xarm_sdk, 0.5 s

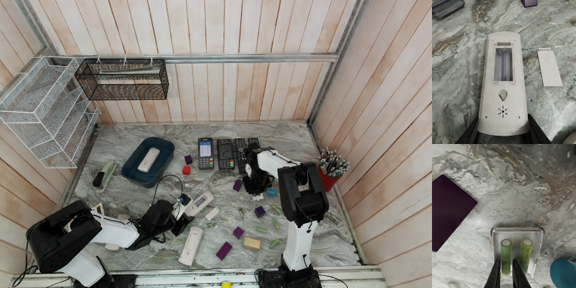R 324 -229 17, -3 0 -100, 18 -98 0, 14. L 240 45 13, 53 -57 -63, -73 -68 0, 48. Camera -138 -68 891, 64 -1 -77, -2 -100 -1
right.set_servo_cartesian([324.0, -229.4, 16.8, -179.9, 1.7, 10.4])
right.set_gripper_position(130)
left.set_servo_cartesian([240.2, 45.2, 13.2, -179.8, -51.2, -47.2])
left.set_gripper_position(443)

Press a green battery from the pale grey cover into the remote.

right.set_servo_cartesian([323.9, -228.7, 16.8, -179.9, 1.7, 10.3])
right.set_gripper_position(80)
left.set_servo_cartesian([240.1, 45.4, 13.1, -179.6, -51.3, -47.4])
left.set_gripper_position(380)
